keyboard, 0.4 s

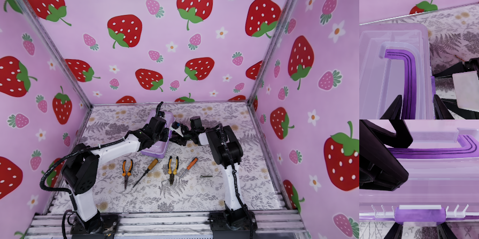R -74 843 551, -89 40 23, 24 -1 97, 45. L -117 766 540, 19 67 72, 97 0 -25, 42. Camera 900, -3 78 63, 100 3 0

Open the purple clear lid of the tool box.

R> d3 s3 i3 j10 x45 L> d1 r2 w1 i1 x42
